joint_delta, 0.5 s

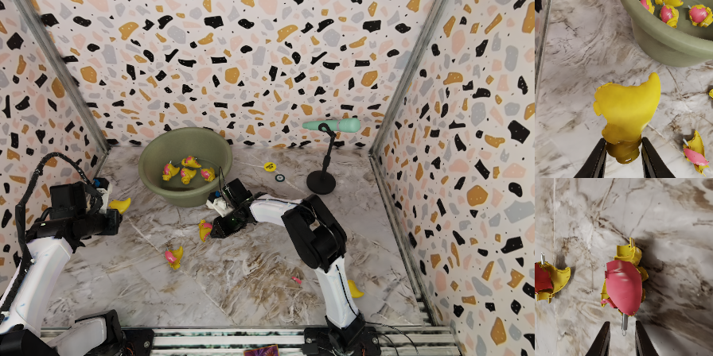R joints 39 121 80 -21 -30 7, 317 64 32, -1 64 -77, 64 -59 -50, 22. L joints 12 61 49 -41 7 10, 287 341 168, 63 -1 -77, -1 -100 0, 31. Camera -161 -72 876, 65 -4 -76, -2 -100 3

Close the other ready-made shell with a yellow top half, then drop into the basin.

R500500496510503511501 L500500500500500500469
